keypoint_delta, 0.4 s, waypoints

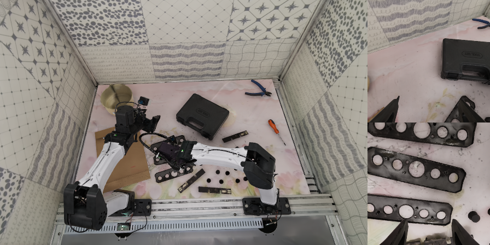R -33 899 320, -9 96 28, 91 -4 42, 55. L -166 774 500, 41 49 77, 88 -1 -47, 75. Camera 977, -2 86 51, 100 2 0

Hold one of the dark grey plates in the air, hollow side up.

R462519489503505487519508470 L500500500504500498496500502
